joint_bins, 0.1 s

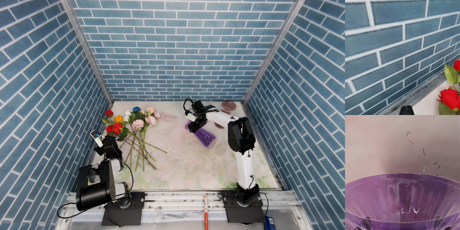R joints 24 127 100 -49 -3 -16, 439 -102 51, 20 16 -97, 64 -77 1, 68. L joints 16 75 13 50 -36 -7, 288 493 156, 60 78 -17, 80 -61 1, 0. Camera -145 73 876, 65 -2 -76, -1 -100 1

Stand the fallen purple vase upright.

128 121 117 139 126 129 73 128 128 128 128 128 128 0
